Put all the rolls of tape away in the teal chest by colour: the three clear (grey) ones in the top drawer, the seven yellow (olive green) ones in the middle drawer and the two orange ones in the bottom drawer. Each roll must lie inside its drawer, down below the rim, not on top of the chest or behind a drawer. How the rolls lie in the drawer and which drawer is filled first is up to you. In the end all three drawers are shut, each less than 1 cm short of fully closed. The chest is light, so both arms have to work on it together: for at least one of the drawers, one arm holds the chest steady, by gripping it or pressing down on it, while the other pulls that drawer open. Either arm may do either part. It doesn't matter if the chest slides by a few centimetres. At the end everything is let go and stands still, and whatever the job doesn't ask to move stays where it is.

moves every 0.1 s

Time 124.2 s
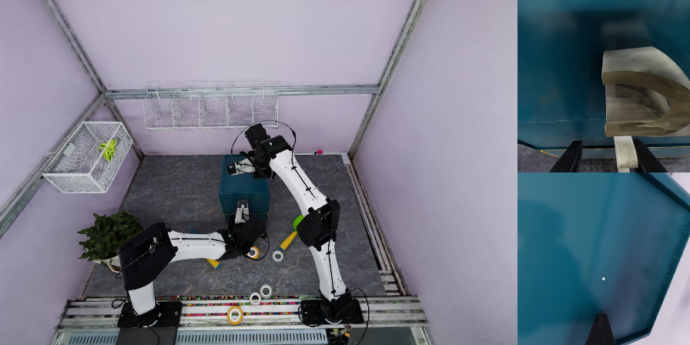C551 R498671392473588539474454585000 L480697364491544590599511505045

R502507497497500499500 L508480469503502497500
R501506498 L506464471503502495500
R501506498 L501450481502500493500
R500506497 L498453492502499493500
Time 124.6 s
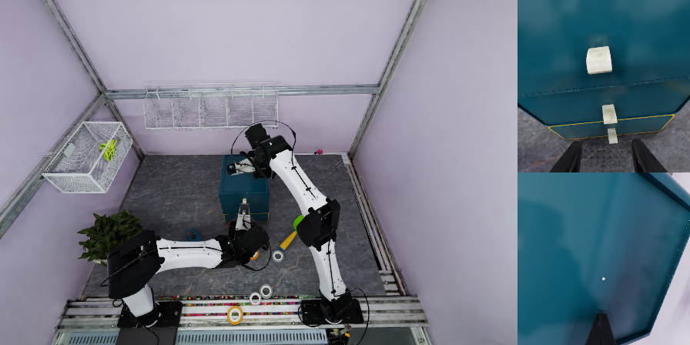C551 R498671392473588539474454585000 L483692355496545589599511499045

R500506497 L499453499503497495500
R501506497 L502457501504497497500
R501506497 L502460502504497498500
R501506497 L501465508504497497500
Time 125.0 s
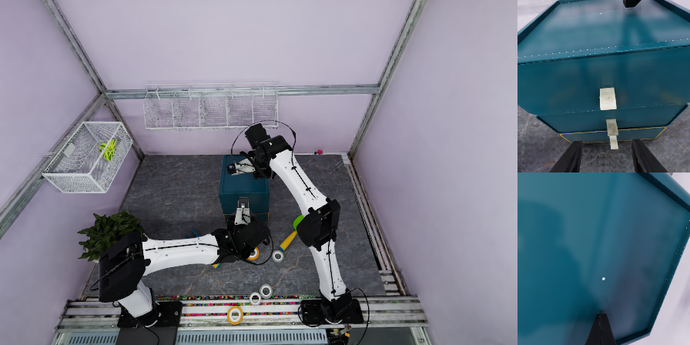C551 R498671392473588539474454585000 L483682355494544589599510501045

R500506497 L500471512505497496500
R500506497 L501476515505497495500
R500506497 L500479516505497495500
R501506497 L503481515504498495500
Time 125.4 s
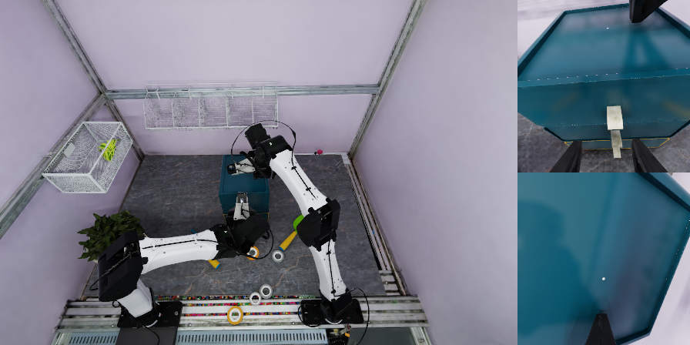C551 R498671392473588539474454585000 L481679358492544590599510504045

R501506497 L505485513504500495500
R500506497 L507488513504500495500
R500506497 L508491513503501496500
R501506497 L508493513503501495500
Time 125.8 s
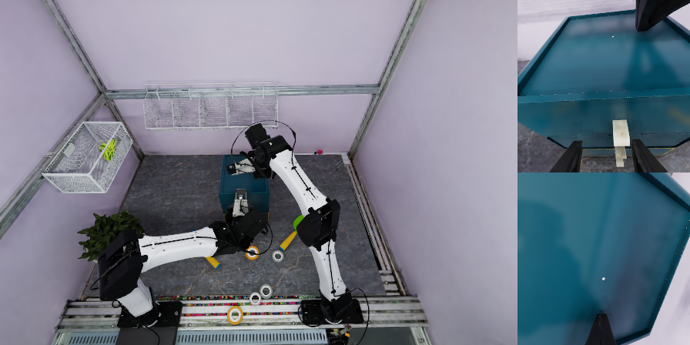C551 R498671392473588539474454585000 L480678361491543590599510505045

R501506497 L509493510503501495500
R501506497 L510492508503501495500
R500506497 L510492505503502495500
R500506497 L510492505503501495500
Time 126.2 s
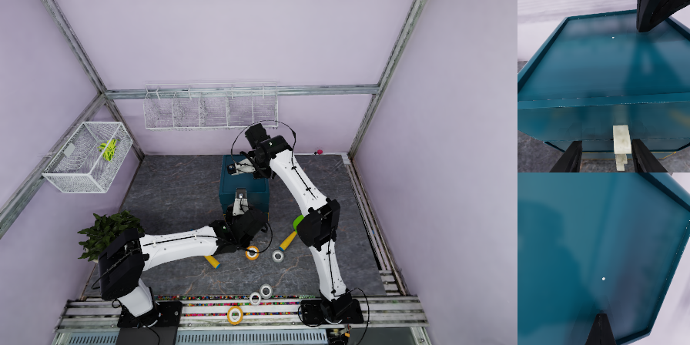C551 R498671392473588539474454585000 L480678362491543590599510505045

R500506497 L510492505503501495500
R501506497 L509492505503501496500
R501506497 L508492504502501496500
R501506497 L506493503502501497500
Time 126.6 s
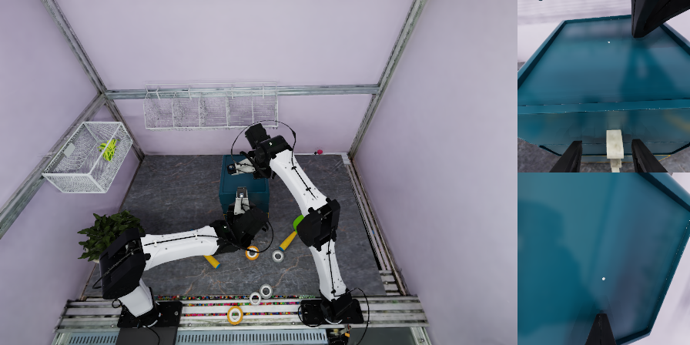C551 R498671392473588539474454585000 L482677363493541591600507505045

R500506497 L504495502
R500506497 L501498501
R500506497
R501506497
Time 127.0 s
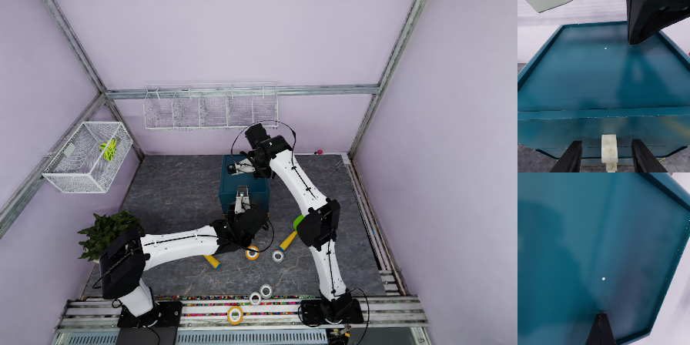C551 R498671392473588539474454585000 L483676363494541591600505504045

R501506497
R501506497 L499501500500500500460
R500506497 L499500500500500500460
R500506497 L499501500500500500476
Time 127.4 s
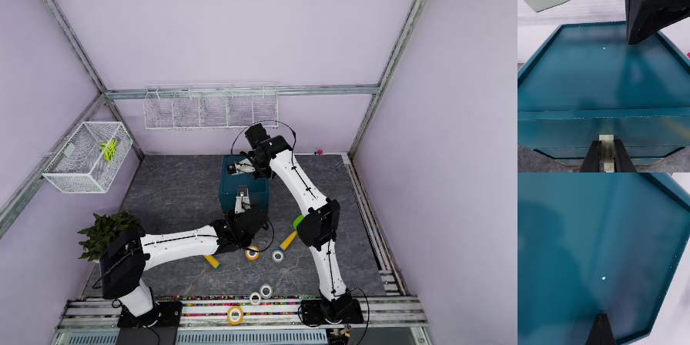C551 R498671392473588539474454585000 L483676363494541591600505504012

R501506497 L498501499500499501488
R501506497 L498501499500499501488
R501506497 L498500499500499501488
R501506497 L498499491500500499490
R501506497 L497498482499500497490
R501506497 L497498468
R501506497 L495499456
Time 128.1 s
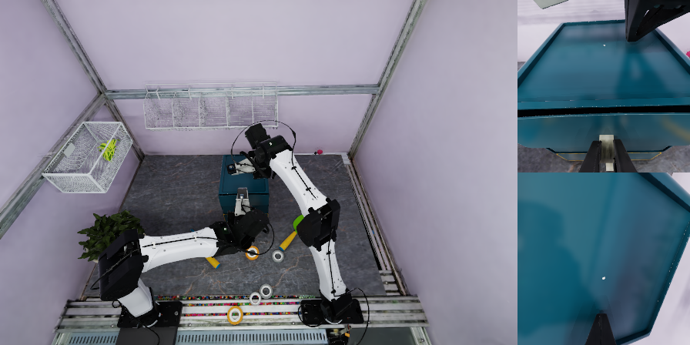C551 R498671392473588539474454585000 L483676359494541591600505504012

R501506497 L495499461
R501506497 L495499460
R500506497 L496499457
R501506497 L495499465
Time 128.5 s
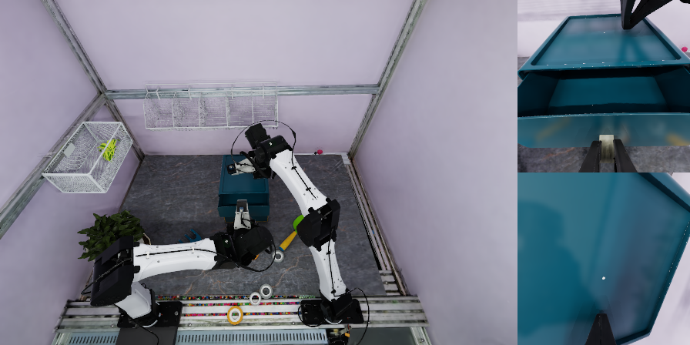C551 R498671392473588539474454585000 L484676348494541591600505504012

R501506497 L495499466
R501506497 L495499468
R501506497 L496499470
R501506497 L495499475
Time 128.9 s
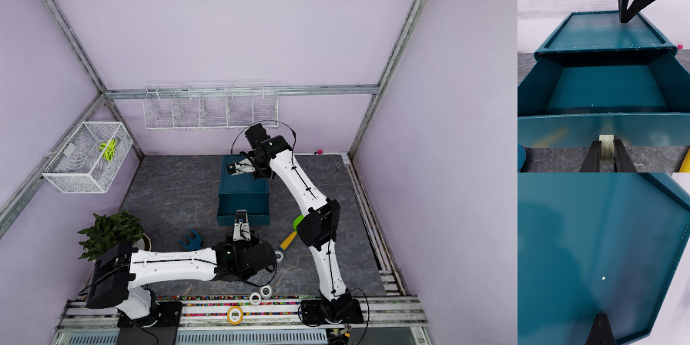C551 R498671392473588539474454585000 L484676339495541591600504504012

R501506498 L495499484499499499534
R501506497 L496499490499499499534
R501506497 L496499494500499499525
R501506497 L498498495
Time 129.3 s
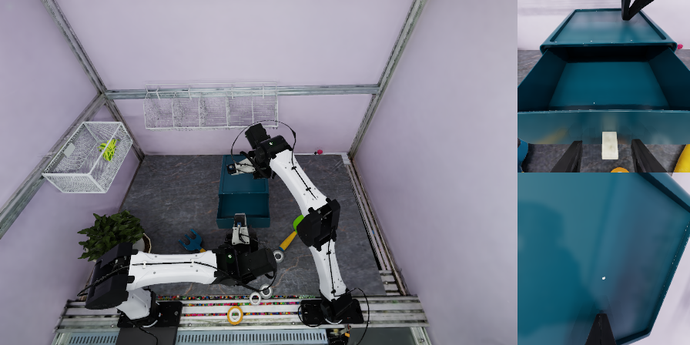C551 R498671392473588539474454585000 L483676337494541591600502505045

R501506498 L499498495
R501506498 L499498496
R502497495 L499497489
R503489493 L499497483
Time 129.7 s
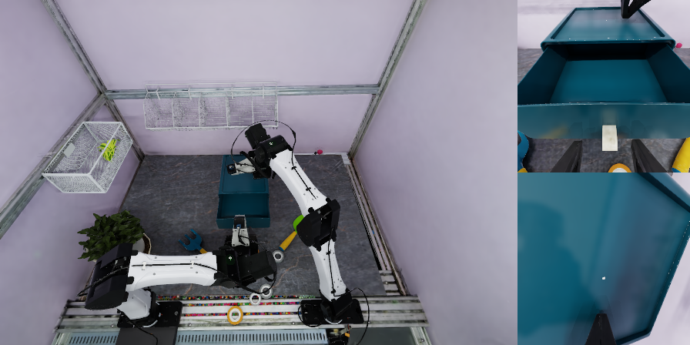C551 R498671392473588539474454585000 L483676336495542591600502505045

R506475489 L495497477500504501500
R508462486 L488500476499507502500
R510452484505498500500 L471500484499513503500
R512447480509496501500 L459498490498517502500
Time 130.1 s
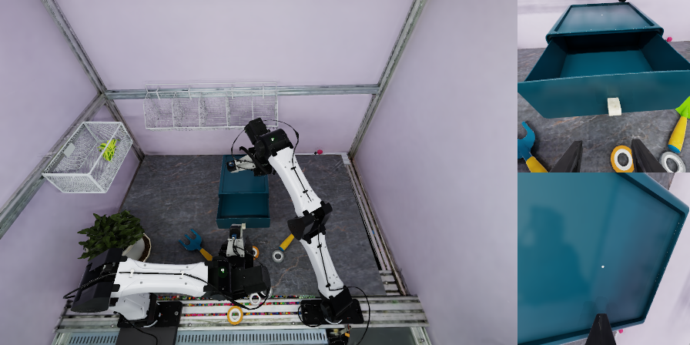C551 R499666389474590536473458586000 L479676328503543590600504495045

R512458481508495499500 L468496496497515501500
R519461476509492497500 L476494500497517500500
R525458469511488495500 L477500503497518502500
R524453471514486496500 L473506502497518504500
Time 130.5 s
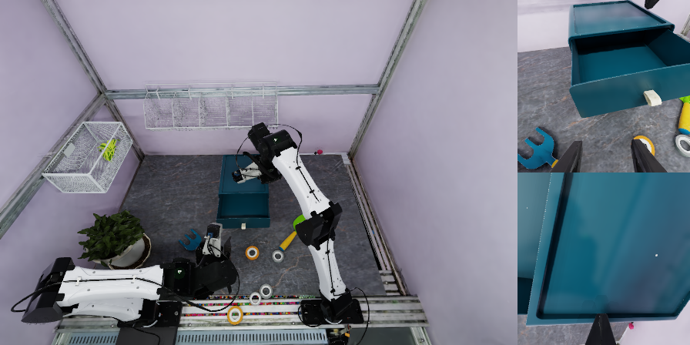C551 R507666378482595526463469588000 L466674328515545588598503482045

R518450481520486500500 L475500501497519502500
R516466483518486500500 L478498500497521502500
R519481477514486497500 L475502500497522503500
R511477490515489500500 L486503498498518504500
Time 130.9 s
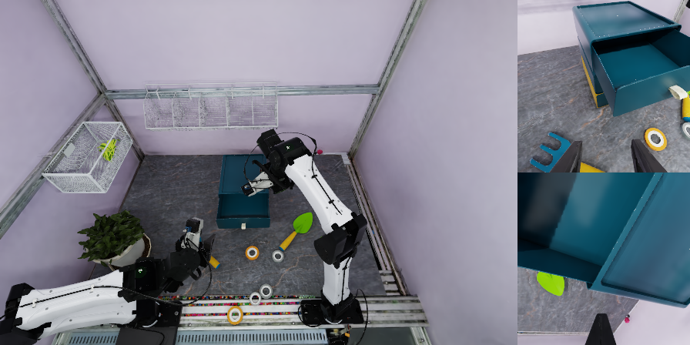C551 R515664368484596525451471582000 L453671330527546585595500470045

R510476492517490502500 L488505496497520504500
R511481489517490502500 L486509496496521506500
R516488480515489500500 L474511497496522505500
R510479490516492502500 L486507493498521503500
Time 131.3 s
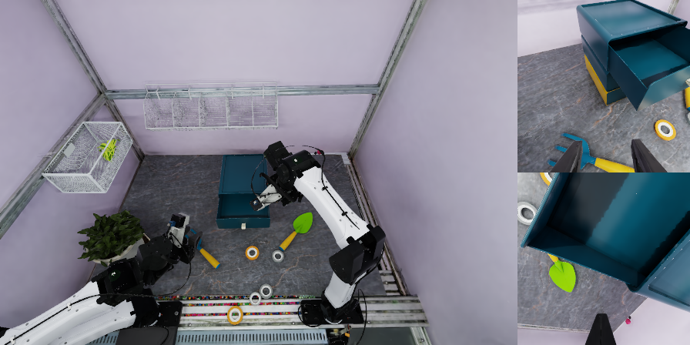C551 R520668359486596524443472577000 L442670332533547582593500462045

R509480493517492503500 L498508489498522503500
R510487492517492504500 L506512488497522504500
R516496484515491502500 L500509491497520502500
R510487493515492503500 L501505493499516501500
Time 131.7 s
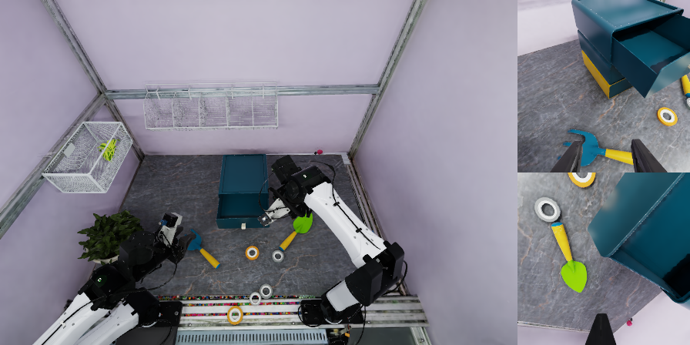C551 R526672351486596524437473572000 L438672332539552576588502453045

R510485496516492505540 L509503492500515500500
R512491496515492505540 L514500491502513499500
R518500488513491504540 L512498494503510498500
R510491494513492505540 L509497497503507498500
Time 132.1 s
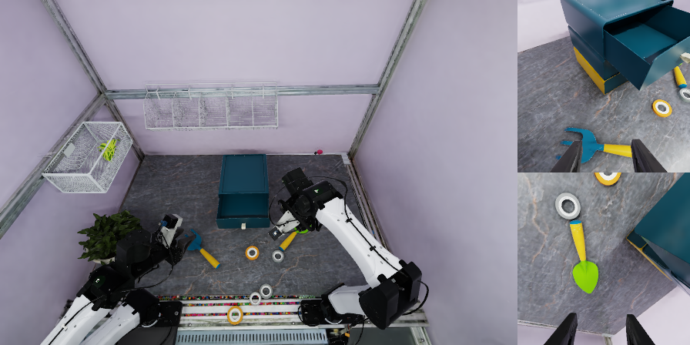C551 R533677344486596525432473568056 L439673330545553572584501446045

R505492495513491505538 L508498498503506499500
R503498493513489504519 L507498499502504499500
R506508486512488503500 L504497501503502499500
R503498493512490504500 L502496502502501498500
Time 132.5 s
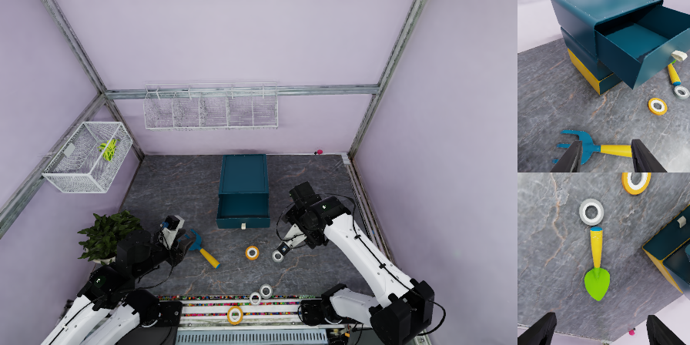C551 R537684337485596523427474563083 L441673330548552570582502443045

R496498496513489503500 L501496502
R490503496513487501500 L501497501
R489513489511485498500
R485515488512484496500
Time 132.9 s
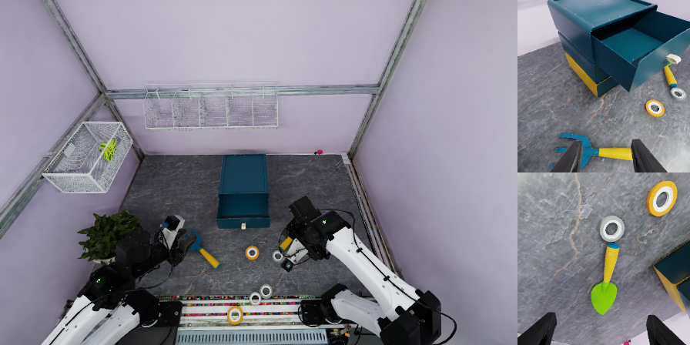C551 R536692329486597521418477553083 L442672329550551570581501442045

R483514493513484496500
R482511498514486497500
R480512502512487497500
R477514505511486496500
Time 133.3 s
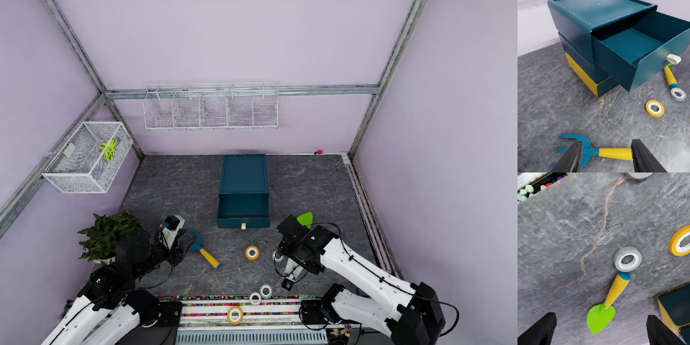C551 R533702323492598519408486537083 L442672329550551570581501442045

R477512508510489498500
R476512513508492498500
R476509518507495499500
R474507520506496500500
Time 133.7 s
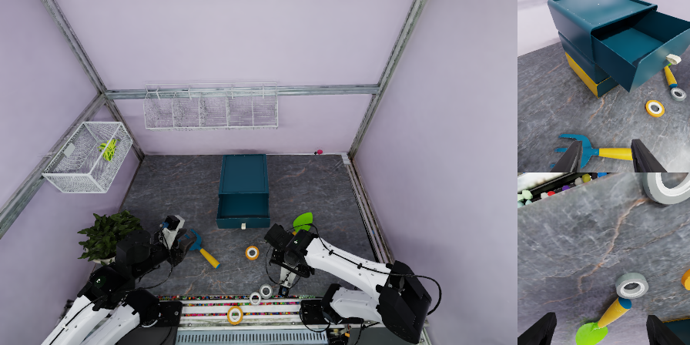C551 R529711321502599515404497527083 L442672329550551570581501442045

R475504520506496501500
R476498519507497503500
R476494521507498504500
R476490522508499505500
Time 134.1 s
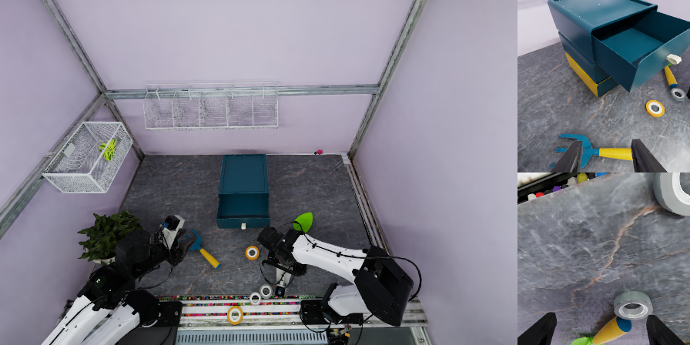C551 R527717322508599511403505525083 L442672330550551570581501442045

R476489524508499505500
R477488523508500505500
R477489522508500505500
R478490522507500505500
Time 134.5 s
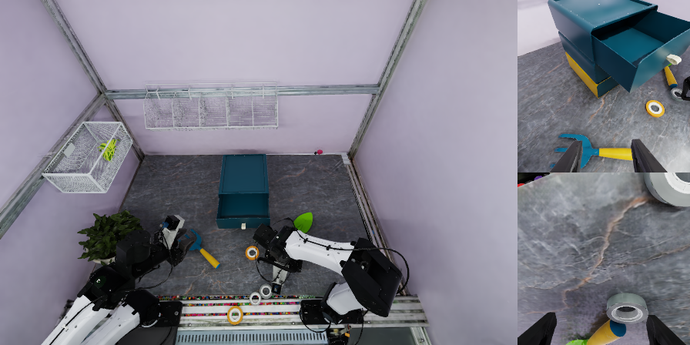C551 R525718324511599510404508525083 L442672330550551570581501442045

R480488520508500506500
R481486519508500506500
R482485518509500507500
R482484517509500507500
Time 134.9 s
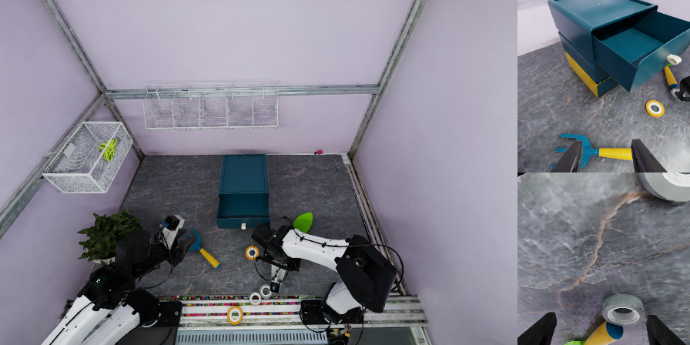C551 R524719325512599510404509525083 L442672330550551570581501442045

R483485516508499507500
R483485516508499507500
R485487514507499506500
R490490510506499505500
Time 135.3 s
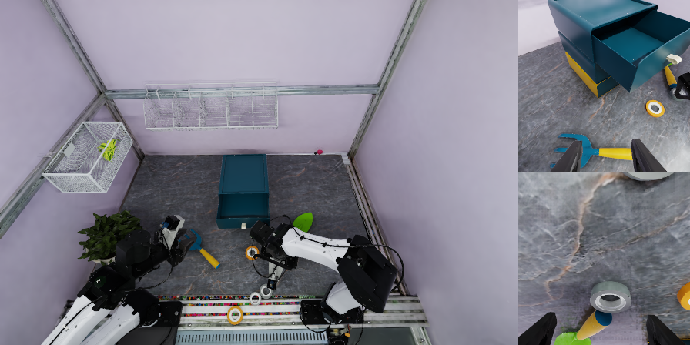C551 R521716328508599515403504526083 L442672330550551570581501442045

R495493505503499503500
R498496502
hold
hold
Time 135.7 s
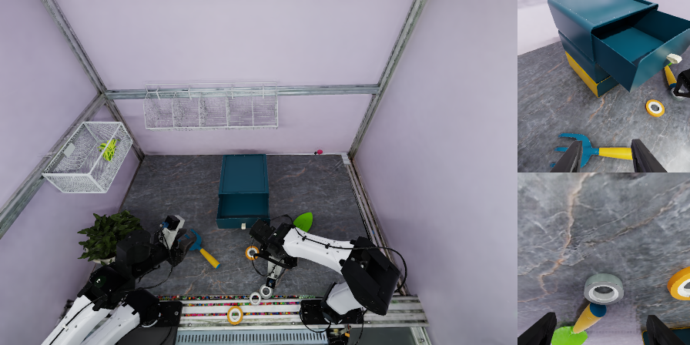C551 R520715329505598517403501526083 L442673329550551570581501442045

hold
R500506501
R499511502
R500516503
R502519502
R504520500
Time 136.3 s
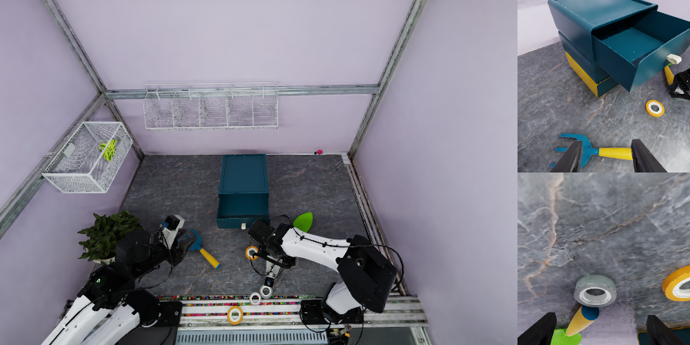C551 R518717330504598519403499525083 L442672329550551570581501442045

R506518498
R506517498
R507517498
R507519498
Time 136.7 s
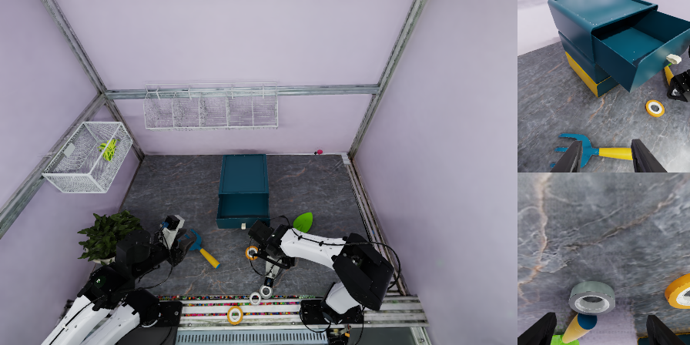C551 R518719331503598519403499525083 L442672329550551570581501442045

R508518497498500497500
R508515497498500498500
R507512496
R507510496498501498500
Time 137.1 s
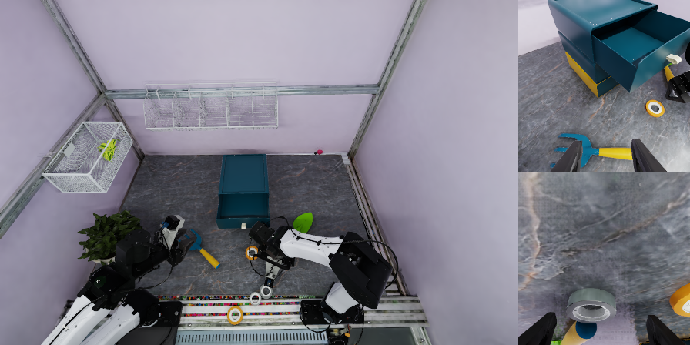C551 R518721331503598519403498524083 L442672329550551570581501442045

R507509496498501497500
R508509495498501497500
R508509495497501497500
R508508496498501497500
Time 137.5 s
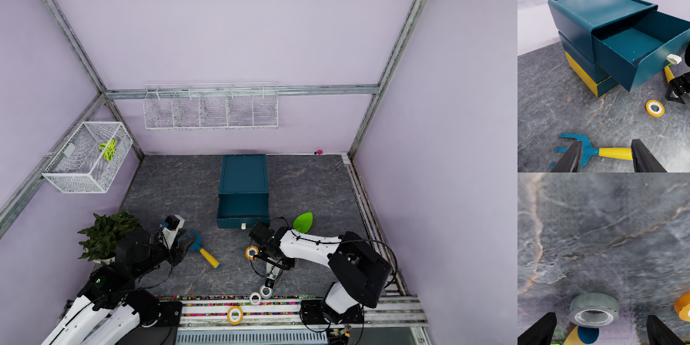C551 R519723331504598518403500524083 L442672329550551570581501442045

R505505498
R503502499
hold
hold
hold
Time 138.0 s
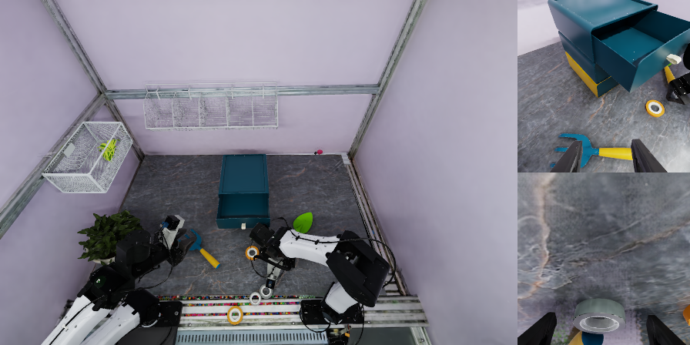C551 R520723330506598518403501525083 L442672329550551570581501442045

R501500500500500500460
R500500500500500500460
R500500500500500500460
R500500500500500500460
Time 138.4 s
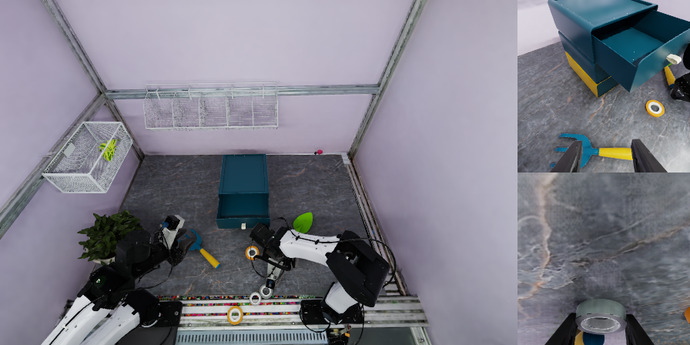C551 R520724330506598518403501525045 L442672329550551570581501442045

R500500500500500500460
R500500500500500500460
R500500500500500500460
R500491500
R499482499
R498467499
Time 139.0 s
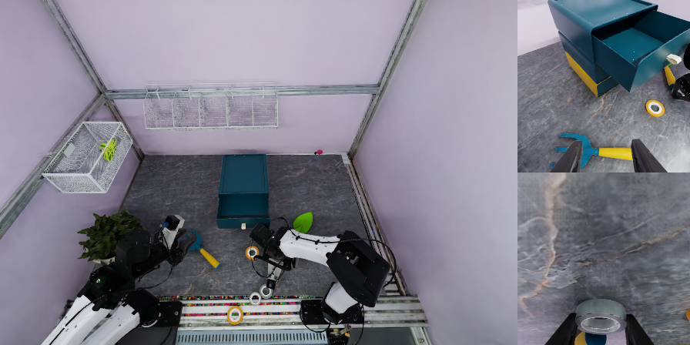C551 R520722330507598517403503525045 L442672329550551570581501442045

R494453500501500502490
R489437501502501504490
R488429498501501503490
R486425495500501502490
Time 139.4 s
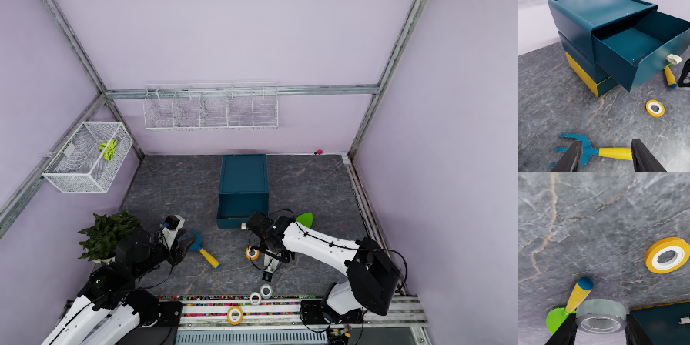C551 R515704333502598520403496525045 L442672329550551570581501442045

R487425494499501502490
R490426493499502501490
R491428492499502501490
R489433494
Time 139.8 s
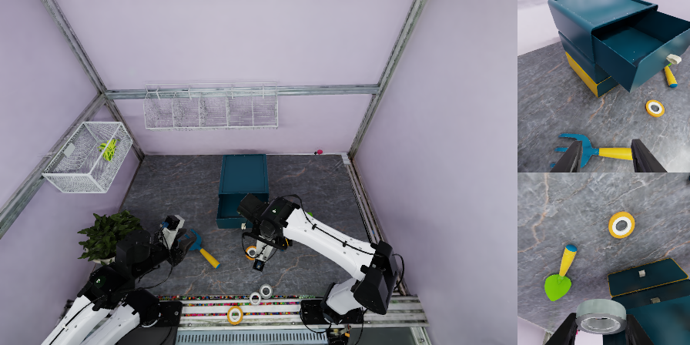C551 R509682334496597524404490526045 L442672329550551570581501442045

R489437497498502499490
R489453508498501499490
R490468517498500500490
R491480521
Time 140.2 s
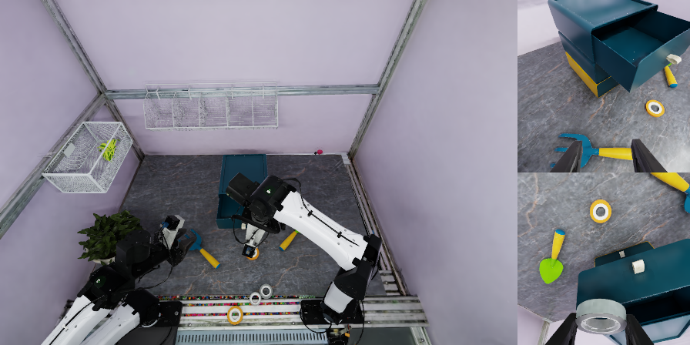C551 R502664339494597525405487527045 L442672329550551570581501442045

R489490527498499500490
R487494527498497501490
R488496524498497502490
R488496521499496503490
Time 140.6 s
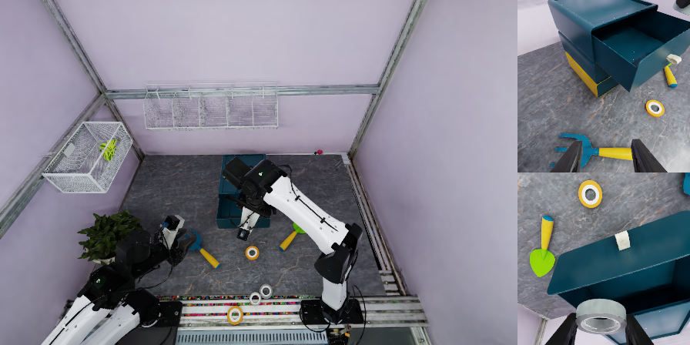C551 R499663349495597524405488529045 L442672329550551570581501442045

R489496516499496503490
R490495512499496503490
R490495510499497502490
R492496507499497502490
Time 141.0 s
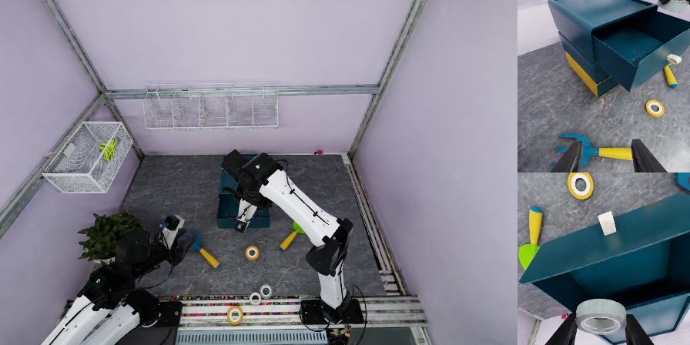C551 R496663355493597524405486528045 L442672329550551570581501442045

R493497506499498502490
R494498505499498502490
R494497506499498502490
R493497506499498502490
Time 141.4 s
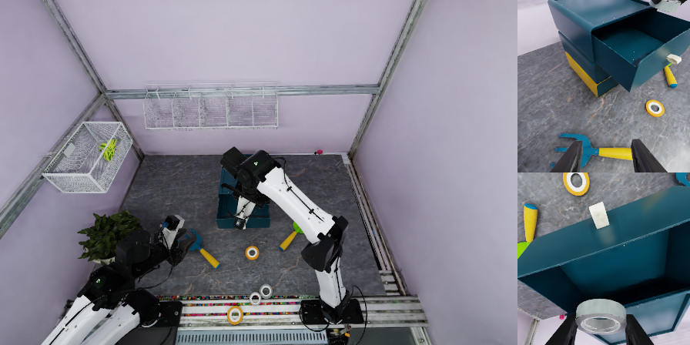C551 R495663357493597524405486528045 L442672329550551570581501442045

R494497504499498502490
R496497501
R497497499
R497496498
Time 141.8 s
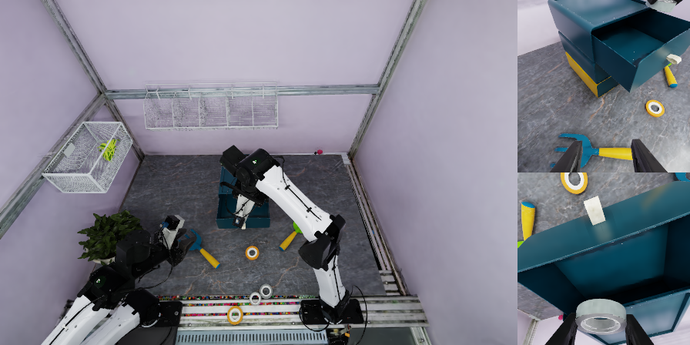C551 R494663358493597524405486528045 L442672329550551570581501442045

R497496499
R497496499
R497497499
R498499499
